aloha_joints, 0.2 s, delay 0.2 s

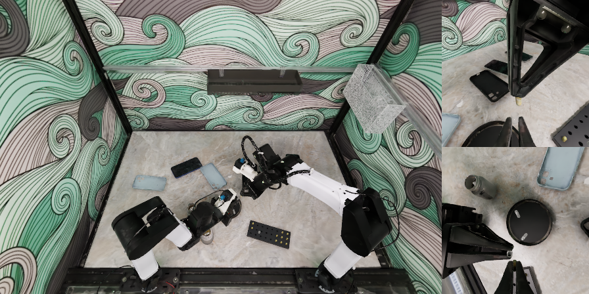R joints 34 98 74 -45 -28 -8, 274 -26 148, 2 56 -82, 74 -56 -37, 4. L joints -49 98 18 67 0 0, 257 2 115, 63 -74 -21, -76 -65 -1, 9. Camera -135 62 908, 64 0 -77, 0 -100 0
[-0.854, 1.719, 0.322, 1.172, 0.001, 0.001, 0.10, 0.589, 1.702, 1.287, -0.790, -0.489, -0.139, 0.04]

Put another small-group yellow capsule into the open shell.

[-0.854, 1.719, 0.322, 1.172, 0.001, 0.001, 0.08, 0.586, 1.693, 1.269, -0.752, -0.544, -0.149, 0.03]
